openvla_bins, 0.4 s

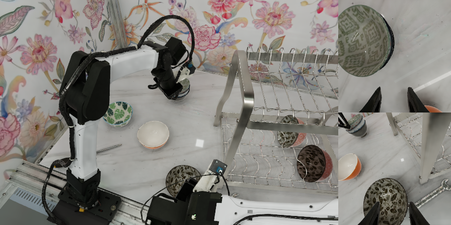R 86 197 602, 18 -20 96, 87 48 -7, 41. L 11 -72 846, 19 40 90, 56 71 -43, 38. Camera 717, -2 -65 -76

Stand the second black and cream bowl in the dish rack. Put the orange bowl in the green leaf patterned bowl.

127 129 128 128 127 129 114 95 153 113 105 124 100 104
